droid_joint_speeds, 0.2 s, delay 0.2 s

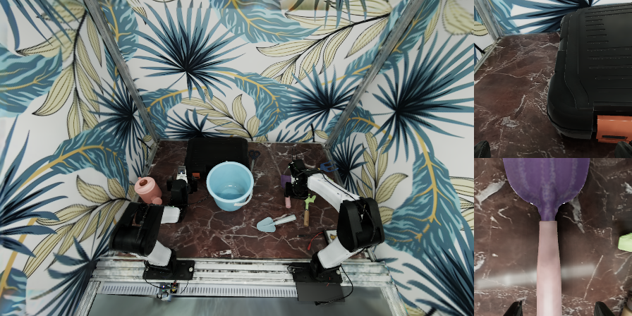R joints 13 95 64 -49 4 20, 320 -244 71, 16 -2 -99, -13 -99 0, 52. L joints -7 90 23 47 -19 3, 390 310 98, 91 21 -35, 16 -97 -17, 93. Camera -97 47 886, 62 -1 -78, 1 -100 3

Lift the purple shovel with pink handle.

[0.04, 0.24, -0.28, 0.51, 0.00, 0.03, 0.45, 0.00, 0.00, 0.00, 0.00, 0.00, 0.00, 0.00]
